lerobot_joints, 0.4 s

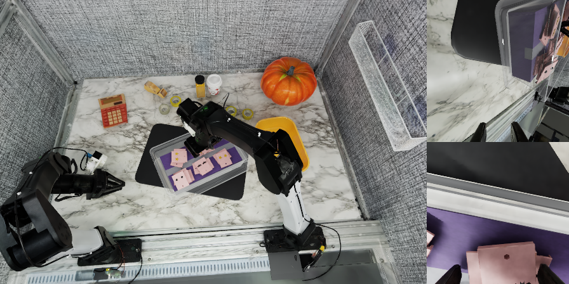R joints 42 121 102 -63 1 7, 329 -14 77, 11 8 -99, 56 -83 0, 67. L joints 26 83 46 -73 47 25, 194 266 101, 12 -76 -64, 12 -63 77, 24. Camera -87 -25 889, 47 -3 -88, -6 -100 0
{"right_j1.pos": 42.0, "right_j2.pos": 121.1, "right_j3.pos": 101.6, "right_j4.pos": -62.7, "right_j5.pos": 0.7, "right_j6.pos": 7.1, "right_grip.pos": 72, "left_j1.pos": 26.3, "left_j2.pos": 83.5, "left_j3.pos": 46.0, "left_j4.pos": -72.8, "left_j5.pos": 47.0, "left_j6.pos": 25.5, "left_grip.pos": 26}

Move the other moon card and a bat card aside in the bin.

{"right_j1.pos": 42.0, "right_j2.pos": 121.5, "right_j3.pos": 102.2, "right_j4.pos": -63.3, "right_j5.pos": 0.7, "right_j6.pos": 6.7, "right_grip.pos": 53, "left_j1.pos": 26.3, "left_j2.pos": 83.5, "left_j3.pos": 46.0, "left_j4.pos": -72.8, "left_j5.pos": 47.0, "left_j6.pos": 25.5, "left_grip.pos": 27}
